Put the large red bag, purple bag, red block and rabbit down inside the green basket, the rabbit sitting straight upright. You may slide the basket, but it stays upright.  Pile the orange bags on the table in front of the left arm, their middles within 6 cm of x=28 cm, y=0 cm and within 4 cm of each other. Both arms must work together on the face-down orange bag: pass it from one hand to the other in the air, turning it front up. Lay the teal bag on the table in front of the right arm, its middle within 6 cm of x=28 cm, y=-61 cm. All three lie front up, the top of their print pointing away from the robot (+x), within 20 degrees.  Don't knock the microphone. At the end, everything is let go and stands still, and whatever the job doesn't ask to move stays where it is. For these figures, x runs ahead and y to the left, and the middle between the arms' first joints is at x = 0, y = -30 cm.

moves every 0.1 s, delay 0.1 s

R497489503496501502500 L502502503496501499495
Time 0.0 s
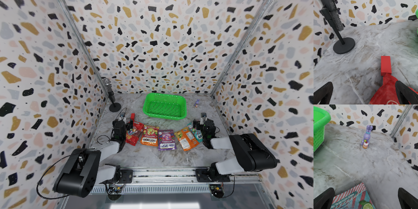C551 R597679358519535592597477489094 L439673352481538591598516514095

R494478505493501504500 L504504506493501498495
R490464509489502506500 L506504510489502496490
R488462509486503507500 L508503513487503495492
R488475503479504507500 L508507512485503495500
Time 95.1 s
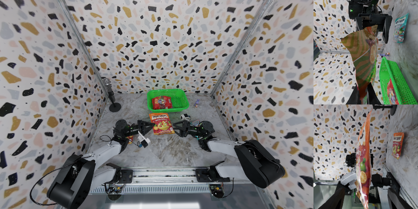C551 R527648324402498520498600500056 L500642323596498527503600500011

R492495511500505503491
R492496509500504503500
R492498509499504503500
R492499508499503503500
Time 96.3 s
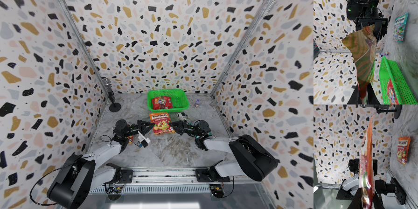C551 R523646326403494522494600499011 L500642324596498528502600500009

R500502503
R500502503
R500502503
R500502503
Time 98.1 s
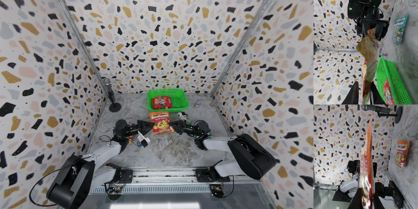C551 R523646328403494525495600505011 L499642324596499528503600494023

R499500496495497501490 L459495496505496503522
R499498495496496501490 L457498502502491505508
R499496494497496502490 L465502505498491506500
R499492493500496503490 L466503512496489507500
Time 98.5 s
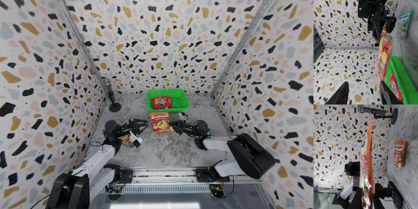C551 R523649328404496527496600500011 L487635322595495532505600500048

R499492494501497503490 L465502518494486508500
R500491496503498502490 L464501520494485508500
R492496497503500501490 L463500519494484509505
R485500497502501499490 L462502520493484509505
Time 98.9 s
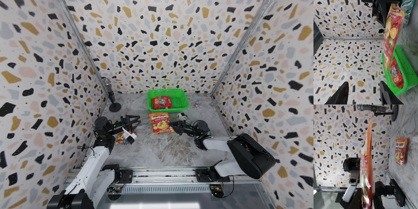C551 R522648327403496525495600498011 L477628326590500544501600499049

R480503497 L462504519493484508500
R471508501501504497490 L462504518493484508500
R465512505501507496490 L461504518492484508500
R460512507502508495490 L461503519493484508500
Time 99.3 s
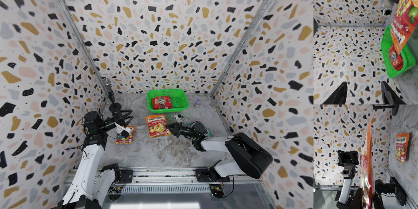C551 R514651323402497522496600496011 L465621332581506558496600495053

R460512509502510494490 L460503520493483509500
R460513511502511494490 L459505520492482509500
R461514512502511494490 L459504520493482509500
R461515511502511494490 L469510515494487507500
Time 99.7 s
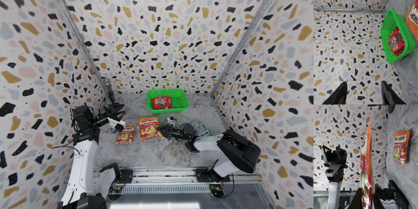C551 R502654322403502524500600495011 L455615336572511568494599491053

R461515510502511494490 L480517510495492506500
R461513509502510494490 L488522506495495505500
R460513509502510494490 L490519505497496505500
R460513508502510494490 L490517505498497505500
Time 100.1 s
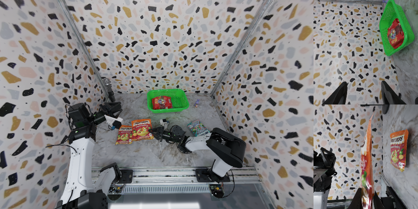C551 R487660321405508530506600493011 L451615338568514572493599487053

R461514507502509494490 L491516505498497505500
R461516506501509493490 L492514505499497505500
R460516507501509493490 L495510503500498504500
R461515506501509493490 L497505501501499503500
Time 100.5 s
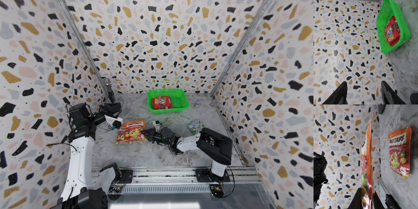C551 R474664321407512535510599492011 L449618339565518574491598484053

R462519507501508493490 L499503500
R463523508500508492490 L500503500
R470522509500507492490 L501502500
R473527510500506492490 L501502500
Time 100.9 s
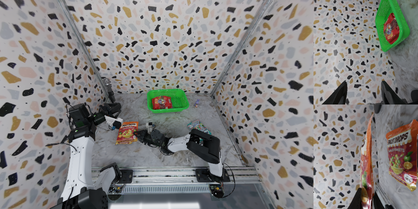C551 R463669321409517538514599491011 L449618339564518574489598485053

R476528511499504492490
R479525511500503493490
R483525509500502493490
R487522507500502494490
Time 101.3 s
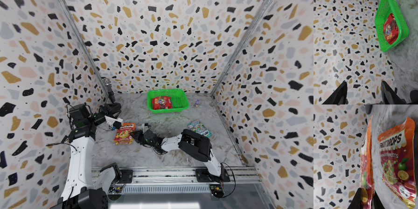C551 R455678324412524540521597488011 L449619339564519574489598485053

R487519507500502496490
R489516506501501496490
R492514504501501497490
R494511503
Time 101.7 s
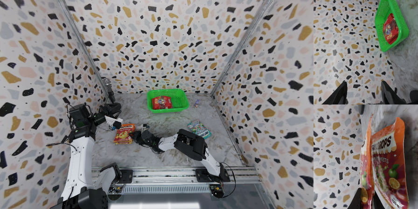C551 R453683325413527540524596487011 L449619339564519574489598485053

R495509502
R495508502
R495506503
R495502503
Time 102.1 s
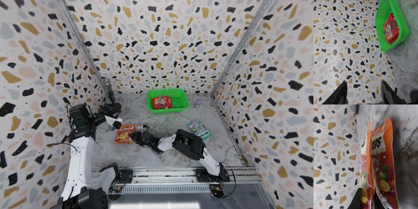C551 R453687325413529540525596486011 L449619339564519574489598485053

R495501502
R496501502502501500509
R496501502
R496501502
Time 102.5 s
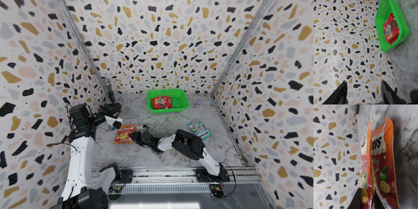C551 R453687325413528540525596486013 L449619339564519574489598485053

R496502502
R497502502
R498502501
R497502501500500495521
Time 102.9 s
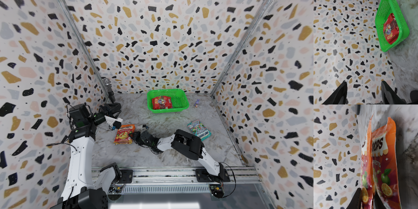C551 R452687326413527541524596487013 L449619339564519574489598485053

R496501502498500492522
R497503501497500492513
R501506499497500492500
R504508498498500494500
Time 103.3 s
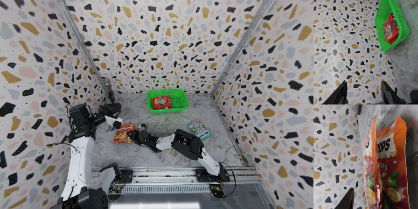C551 R449686327414530541527595486034 L449619339564519574489598485053

R504505498498500495500
R504503498499500496500
R504502498499500496500
R503500499
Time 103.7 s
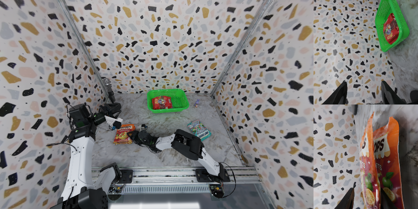C551 R450688327415533541530594485034 L449619339564519574489598485053

R502498499
R501495499
R501494500
R500495500
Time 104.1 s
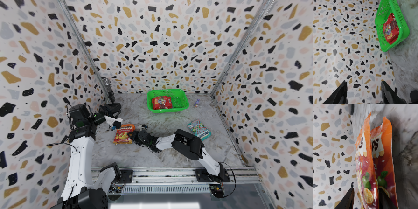C551 R451689326416535541532594485034 L449619339564519574489598485053

R500497500
hold
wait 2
R506499497499500499505
R512499494499500498505
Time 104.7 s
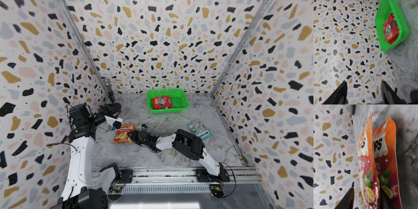C551 R451688326416535541531594485035 L449619339564519574489598485053

R522494490497500494512
R528490487496500491509
R531475487493500487516
R532465487491500483511
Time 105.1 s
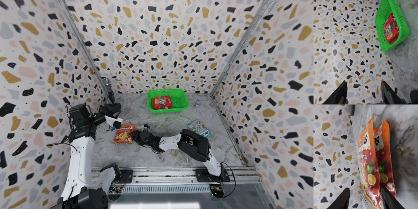C551 R457683323417539540536592483050 L449619339564519574489598485053

R536473491492499477507
R541490495493497472500
R544512500494496467500
R550527503495495464500
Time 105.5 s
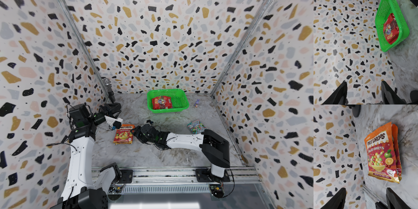C551 R465666320423551538548586482059 L449619339564519574489598485053

R554531506495495463500
R555526506496494465500
R554518505497493467500
R554514505498493468500
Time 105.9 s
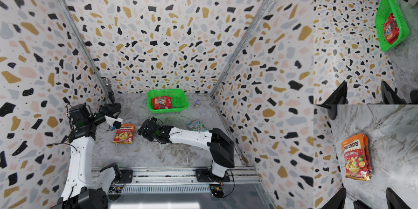C551 R478671323441574534573566483059 L449619339564519574489598485053

R554512505498493468500
R555512506498494467500
R557512507498494467500
R558514508498494466500
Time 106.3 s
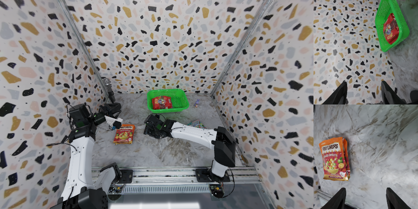C551 R492671325462587531590542490059 L449619339564519574489598485053

R559517507498495465500
R560519507498495464500
R560521507497495463500
R561522507497495463500
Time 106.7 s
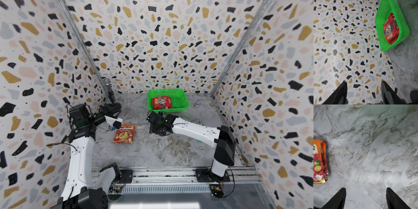C551 R505671327484594531598518497059 L449619339564519574489598485053

R561520508497495463496
R561518507497495463500
R560515508498496463500
R560514508498496463500
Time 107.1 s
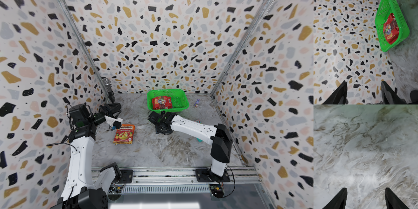C551 R519673330509594532599489502055 L449619339564519574489598485053

R561512509498496463500
R561510509498496463500
R562509508498495463500
R563510507497495462500
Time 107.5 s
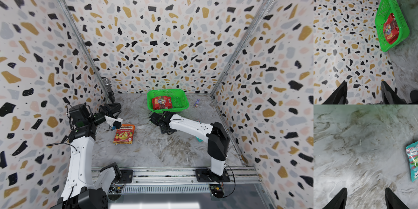C551 R532674333532588536593464506055 L449619339564519574489598485053

R564511505496495461500
R563510506496496461500
R563508505496496461500
R562506506497495461500
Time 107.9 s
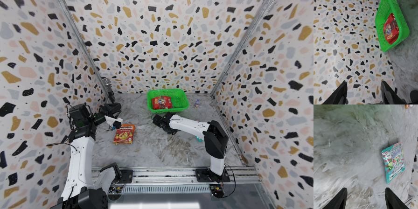C551 R544675336551577538581442510055 L449619339564519574489598485053

R561504506497495461500
R559503506497494461500
R555503506497494463495
R549503506496495465495
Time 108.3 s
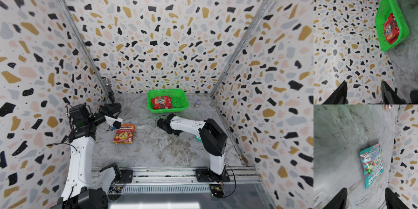C551 R559677338569559542560421512054 L449619339564519574489598485053

R539503505497496470500
R529507504497497477500
R522510501496498483500
R517513500496499487500
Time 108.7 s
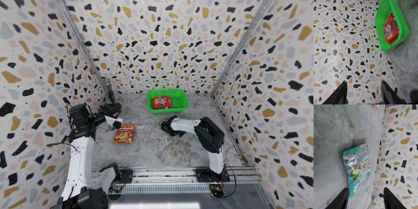C551 R569678339578543545542410514051 L449619339564518574489598485053

R515514500496499490500
R514515499496500490500
R514514499496500491500
R513514499496501491500
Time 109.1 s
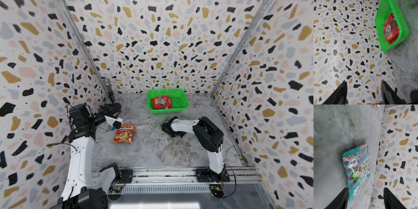C551 R569681340578542546540410513051 L449619339564518574489598485053

R514514498495501491500
R514512498495501491500
R513510497495500491500
R513507497495500491500
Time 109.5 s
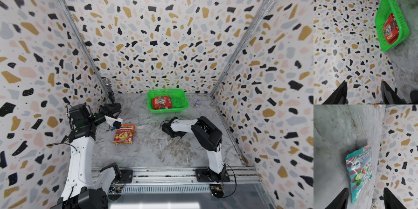C551 R570683341579542546541410513051 L449619339564518574489598485053

R512506497495500491500
R512505496495501491500
R512505496495501491500
R511504496495501492500
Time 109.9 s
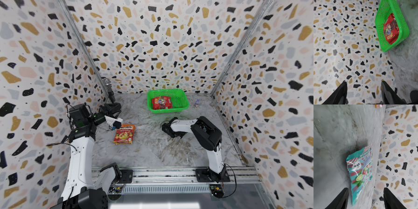C551 R570684341579541546539409514051 L449619339564518574489598485053

R509501496497501494500
R505498497498501496500
R503498498
hold
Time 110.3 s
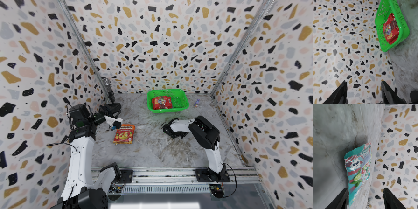C551 R573685340582537544533407517051 L449619339564518574489598485053

hold
hold
hold
R498509500
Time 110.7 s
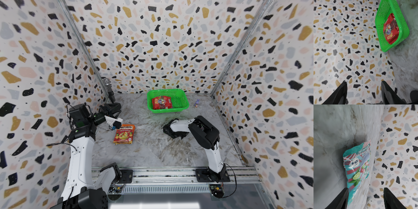C551 R573685340582537543532407517051 L449619339564518574489598485053

R498518499
R499524499
R499525500502500503500
R501521502503500504500
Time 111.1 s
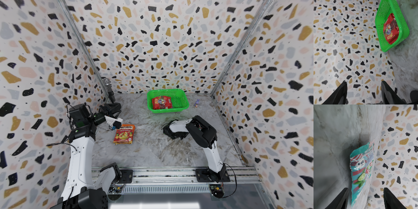C551 R574689339583536543531407519051 L449619339564518574489598485053

R503518504503500504500
R508513507502500503500
R511509509
R508506508
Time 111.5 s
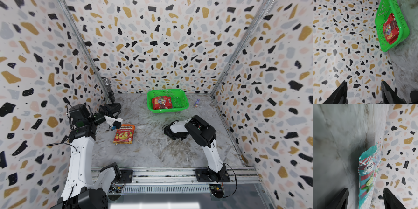C551 R577693340583535543531406517050 L449619339564518574489598485053

R506506508501499504500
R505506507501499505500
R505506506501500506500
R504506506501501507500
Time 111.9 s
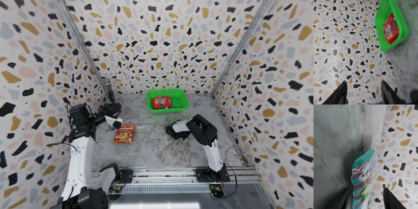C551 R580692342584533544528406518050 L449619339564518574489598485053

R503504506501501507470
R504501506501501507470
R502499505501500506463
R499496505502499506479
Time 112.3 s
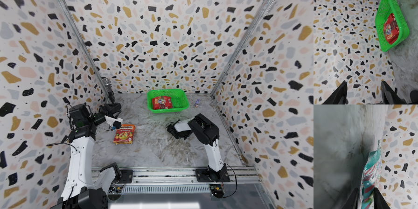C551 R583694343584535542530406518012 L449619339564518574489598485053

R495496504502499505489
R495495504502499505489
R495496504502499504489
R495496504502499504490
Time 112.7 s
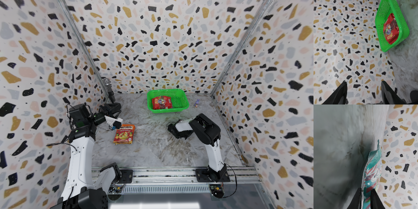C551 R583694343583536542530407519012 L449619339564518574489598485053

R496496503502500504490
R497498502502500503490
hold
hold
